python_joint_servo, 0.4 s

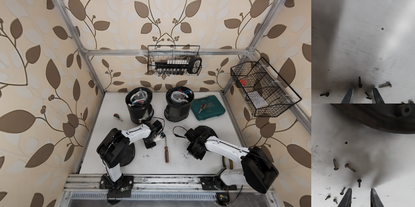R joints 37 81 40 -50 -2 75, 160 -177 21, -2 3 -100, -61 -79 -1, 23. L joints -42 103 62 -53 -3 26, 231 121 17, 1 7 -100, -92 -39 -3, 24. Camera -97 55 909, 61 2 -79, 1 -100 -2
right.servo_j([0.641, 1.414, 0.704, -0.864, -0.028, 1.306])
right.gripper.move(0.023)
left.servo_j([-0.724, 1.791, 1.086, -0.926, -0.054, 0.449])
left.gripper.move(0.024)

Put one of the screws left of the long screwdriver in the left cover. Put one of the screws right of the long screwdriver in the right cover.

right.servo_j([0.635, 1.408, 0.695, -0.862, 0.003, 1.282])
right.gripper.move(0.024)
left.servo_j([-0.720, 1.786, 1.102, -0.912, -0.016, 0.468])
